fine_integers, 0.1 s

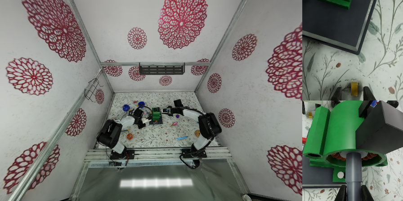R 356 -71 107, 24 78 -58, 91 4 42, 18. L 259 128 24, 15 -40 -90, -94 -33 -1, 28. Camera -137 65 878, 65 -1 -76, -2 -100 0
35551,-7080,10738,-15585,-20042,-12192,1779,25921,12772,2369,23203,-16497,5348,2768

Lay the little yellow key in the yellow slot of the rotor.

35545,-7068,10756,-15584,-20052,-12197,0,25639,12882,1773,23236,-16432,5201,2676
